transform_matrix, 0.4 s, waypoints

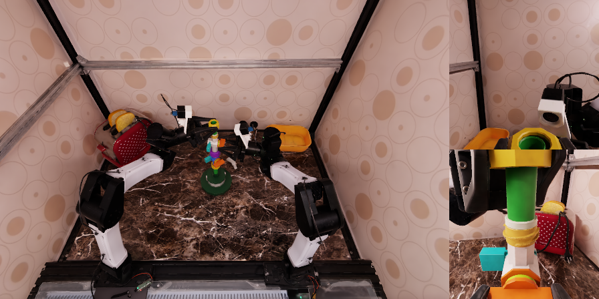R 391 -55 288, 19 98 2, 98 -19 0, 46. L 395 -20 383, 13 -95 29, -99 -15 -2, 36. Camera -131 -52 878, 64 -1 -77, -1 -100 1
right matrix: -0.007 0.982 0.190 0.391 -0.021 -0.190 0.982 -0.055 1.000 0.003 0.022 0.288; gripper: 0.046
left matrix: -0.064 -0.989 0.132 0.395 0.288 -0.145 -0.946 -0.020 0.955 -0.022 0.294 0.383; gripper: 0.036

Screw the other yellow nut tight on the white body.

right matrix: -0.007 0.982 0.190 0.391 -0.025 -0.190 0.981 -0.055 1.000 0.003 0.026 0.288; gripper: 0.034
left matrix: -0.045 -0.991 0.125 0.397 0.276 -0.133 -0.952 -0.022 0.960 -0.008 0.280 0.393; gripper: 0.024
